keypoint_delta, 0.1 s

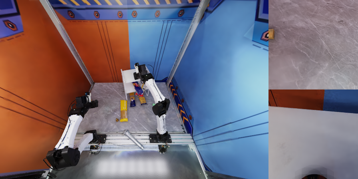R 16 535 659, -33 51 79, 93 0 38, 38. L -414 679 409, -11 69 72, 99 0 15, 87. Camera 890, 0 76 65, 100 1 0

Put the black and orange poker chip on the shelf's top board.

R499501501535500515465500486 L500500500504500501495500500
